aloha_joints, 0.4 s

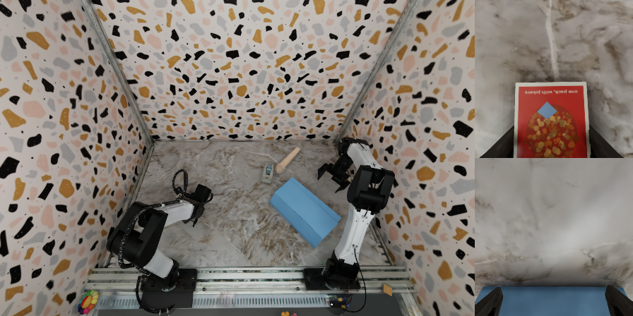R joints -16 129 110 -81 -7 33, 387 -391 74, -12 16 -98, -76 -65 -1, 93. L joints -23 89 35 -20 -30 -60, 282 278 16, 41 36 -83, 66 -75 0, 58. Camera -123 59 882, 64 -1 -77, -1 -100 1
[-0.400, 1.560, 0.615, -0.343, -0.520, -1.040, 0.62, -0.278, 2.252, 1.919, -1.410, -0.123, 0.585, 0.99]

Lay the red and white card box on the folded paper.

[-0.479, 1.431, 0.759, -0.660, -0.492, -1.031, 0.50, -0.278, 2.252, 1.919, -1.410, -0.123, 0.585, 1.00]
